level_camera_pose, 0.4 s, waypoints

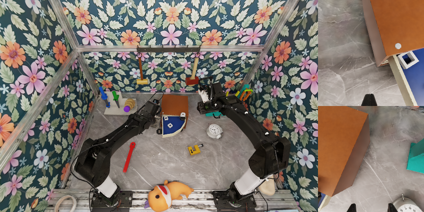R 240 674 543, -18 81 55, 96 2 28, 33. L -32 733 504, 20 77 60, 94 1 -33, 0. Camera 889, 0 77 64, 100 1 0
R560669386482581555596502528033 L492683376520577560594501467000

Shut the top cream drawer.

R560669386482582554596502529033 L503689369518584550594500465000
